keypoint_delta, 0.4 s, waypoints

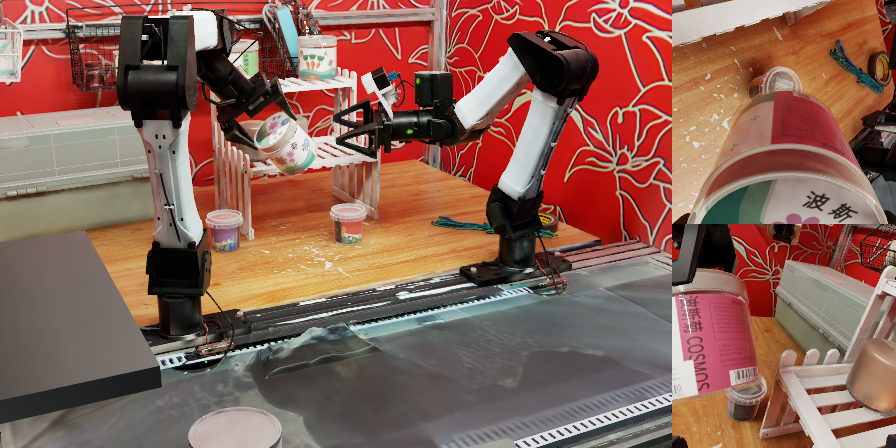R 10 327 1497, -100 4 -6, -7 -22 97, 90. L -115 307 1407, 55 73 41, 80 -60 0, 83. Camera 550, 0 33 95, 100 0 0

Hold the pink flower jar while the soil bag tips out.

R484510477526506457487470449 L500498503497492502526486506
